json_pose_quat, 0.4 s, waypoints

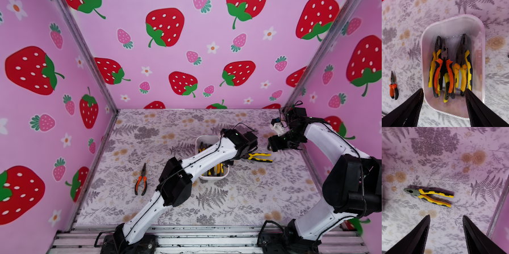R 377 -347 121, 26 5 -97, 16 -99 -1, 64. L 330 -48 119, 40 27 -88, -7 -94 -33, 74. Camera -49 63 797, 64 0 -77, -1 -100 -1
{"right": {"position": [0.377, -0.347, 0.121], "rotation": [0.014, -0.988, -0.080, -0.131], "gripper": 0.064}, "left": {"position": [0.330, -0.048, 0.119], "rotation": [0.155, -0.966, 0.067, -0.194], "gripper": 0.074}}

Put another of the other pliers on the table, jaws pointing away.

{"left": {"position": [0.336, -0.038, 0.088], "rotation": [0.157, -0.966, 0.067, -0.195], "gripper": 0.075}}
